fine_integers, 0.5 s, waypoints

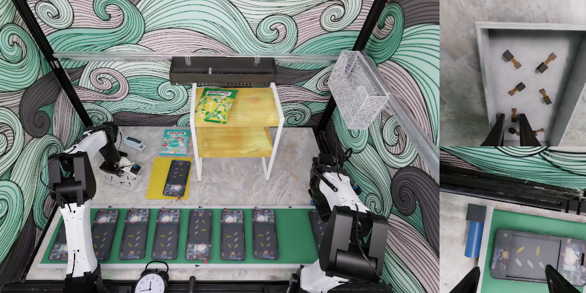R 254 -437 96, 1 -42 -91, -98 -16 7, 76. L 459 356 19, -1 0 -100, -94 35 1, 16. Camera -130 -60 887, 65 -1 -76, 0 -100 1
25389,-43734,9633,21371,-17895,4032,7628,45930,35555,1853,17865,-25807,-111,1622

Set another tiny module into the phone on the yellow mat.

25405,-43683,9610,21434,-17905,4014,7662,45791,35543,1712,17871,-25727,-117,456
